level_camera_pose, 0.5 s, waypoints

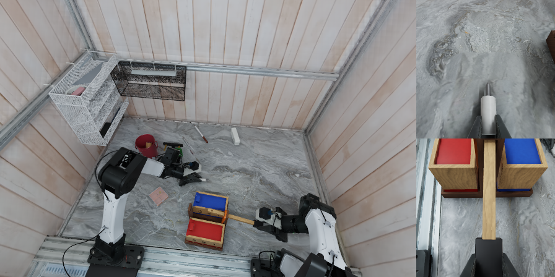R 209 768 222, -71 68 17, 22 -1 98, 23. L -28 864 461, 88 47 -6, -6 0 -100, 14. Camera 880, 1 77 64, 100 -2 0
R552692306429568517522499598023 L493716365588547494494500400014

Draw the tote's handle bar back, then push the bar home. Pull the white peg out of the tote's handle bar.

R553692306429569515520499598012 L493716365588547494494500400032
